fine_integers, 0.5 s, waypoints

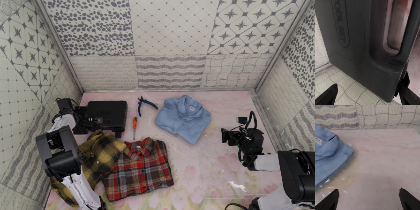R 386 -298 84, 90 9 -43, 6 -100 -6, 94. L 460 468 83, 58 0 -81, -81 -1 -58, 93. Camera -112 77 893, 64 0 -77, -1 -100 -1
38619,-29766,8439,-25873,-312,-16218,9380,46010,46777,8343,-18697,18590,-6029,9344

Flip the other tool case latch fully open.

38631,-29757,8466,-25864,-315,-16230,9380,42588,46255,3622,-18541,18562,-6094,9378
